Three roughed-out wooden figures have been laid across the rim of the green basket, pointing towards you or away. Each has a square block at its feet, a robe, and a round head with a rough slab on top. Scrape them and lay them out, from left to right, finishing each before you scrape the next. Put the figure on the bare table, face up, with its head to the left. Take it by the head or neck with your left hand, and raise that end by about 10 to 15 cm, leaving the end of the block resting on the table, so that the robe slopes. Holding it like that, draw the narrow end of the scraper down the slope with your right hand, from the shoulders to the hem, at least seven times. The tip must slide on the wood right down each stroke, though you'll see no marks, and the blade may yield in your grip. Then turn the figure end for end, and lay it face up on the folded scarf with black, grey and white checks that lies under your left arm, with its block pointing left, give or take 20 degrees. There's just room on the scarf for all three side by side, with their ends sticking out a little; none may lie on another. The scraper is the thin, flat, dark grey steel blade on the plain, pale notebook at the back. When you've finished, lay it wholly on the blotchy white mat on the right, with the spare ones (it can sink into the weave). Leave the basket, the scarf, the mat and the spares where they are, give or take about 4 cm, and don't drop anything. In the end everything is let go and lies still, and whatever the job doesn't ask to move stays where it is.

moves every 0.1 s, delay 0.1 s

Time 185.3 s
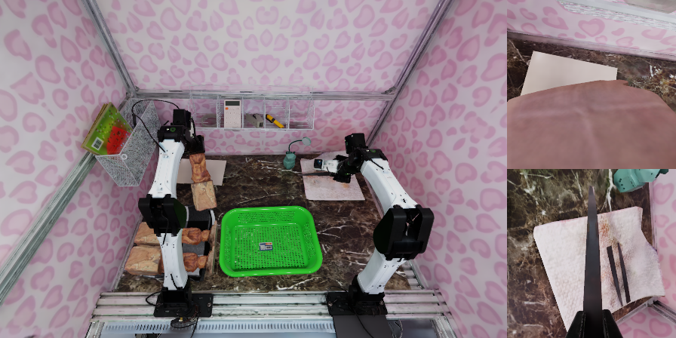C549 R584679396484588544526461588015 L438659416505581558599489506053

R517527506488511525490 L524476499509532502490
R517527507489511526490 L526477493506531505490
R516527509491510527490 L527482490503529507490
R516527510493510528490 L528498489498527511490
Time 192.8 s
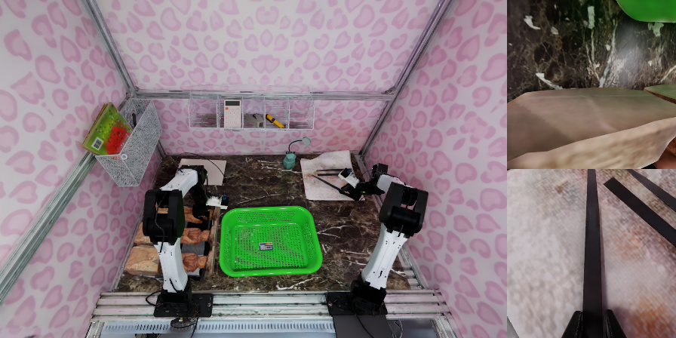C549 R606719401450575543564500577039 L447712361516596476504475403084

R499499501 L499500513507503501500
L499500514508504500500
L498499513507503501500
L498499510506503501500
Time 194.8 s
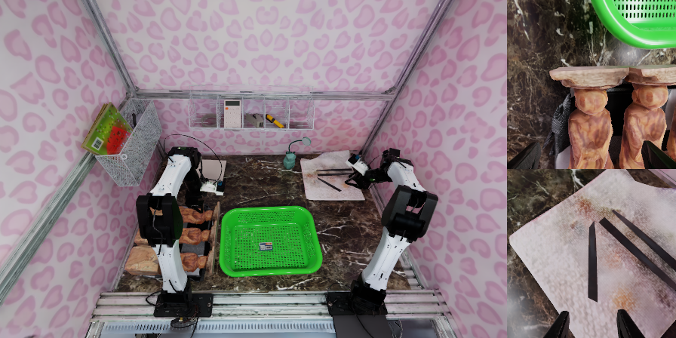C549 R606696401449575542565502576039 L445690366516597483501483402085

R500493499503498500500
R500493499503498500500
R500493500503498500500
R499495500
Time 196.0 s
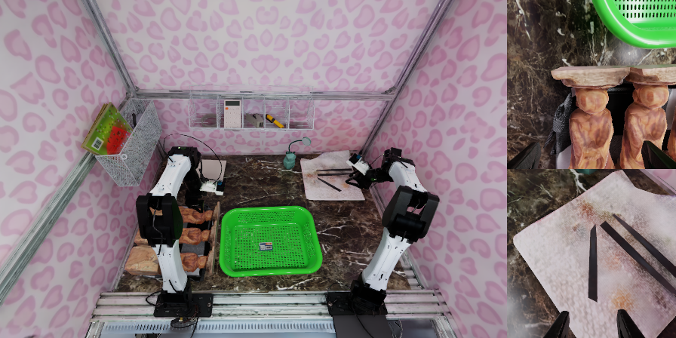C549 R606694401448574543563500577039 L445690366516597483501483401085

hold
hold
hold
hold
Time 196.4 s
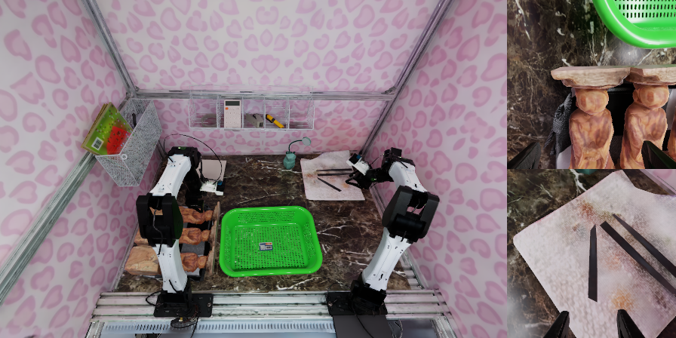C549 R606694401448574543563500577039 L445690366516597483501483402085

hold
hold
hold
hold
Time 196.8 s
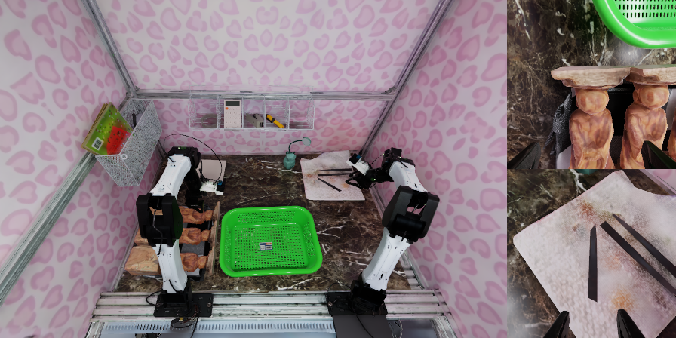C549 R606694401448574543563500577039 L445690366516597483501483402085

done
